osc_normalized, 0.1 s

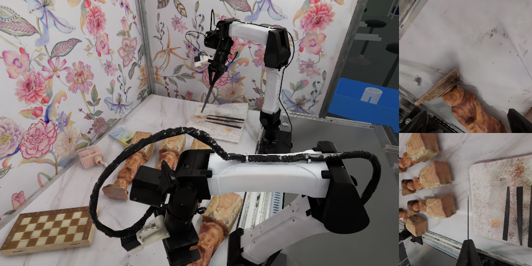R 292 -339 238, 20 45 -87, -9 -87 -48, 2. L 175 356 139, 19 14 -97, 68 -73 3, 94. Camera 11 595 675, 28 -75 -59, -94 -34 -1

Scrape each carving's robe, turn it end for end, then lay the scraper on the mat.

[0.000, 0.000, 0.000, 0.000, 0.000, 0.000, 1.00, -0.024, -0.062, -0.027, -0.025, 0.024, 0.107, -0.99]
